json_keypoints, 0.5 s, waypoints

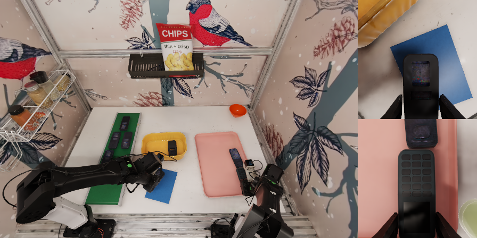R 202 -387 32, 45 3 -89, 13 -99 3, 45. L 195 59 66, 28 -20 -94, -53 -85 2, 46. Camera -131 -86 847, 68 4 -74, 4 -100 -1
{"right": {"points": [147.6, -391.0, 138.5, 197.6, -354.6, 30.6, 206.1, -419.3, 32.5]}, "left": {"points": [160.5, 82.3, 179.0, 177.0, 30.8, 66.9, 212.3, 86.6, 65.9]}}

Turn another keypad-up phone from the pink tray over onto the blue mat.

{"right": {"points": [145.7, -390.2, 181.6, 198.5, -360.2, 74.5, 206.1, -414.3, 77.1]}, "left": {"points": [166.2, 97.4, 212.1, 187.4, 48.9, 101.0, 217.6, 95.4, 100.2]}}
